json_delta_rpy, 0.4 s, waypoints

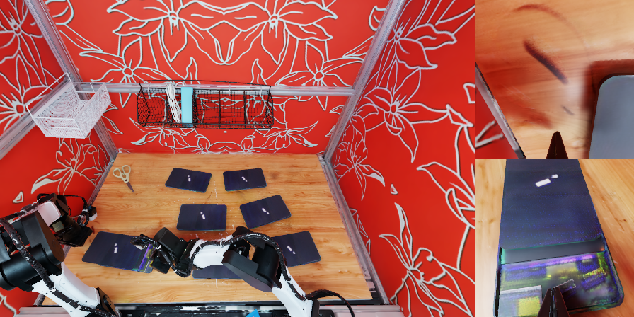R 198 215 19, 20 72 -67, 96 -27 -1, 0. L 244 497 22, 2 7 -100, -18 -98 -7, 0. Camera -120 -68 860, 70 -2 -71, -1 -100 3

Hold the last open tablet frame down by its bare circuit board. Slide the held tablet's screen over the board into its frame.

{"right": {"rotation": {"roll": 0.0, "pitch": -0.1, "yaw": 0.1}}, "left": {"position": {"x": -2.4, "y": -3.0, "z": -5.9}, "rotation": {"roll": -1.3, "pitch": 1.4, "yaw": -0.3}}}
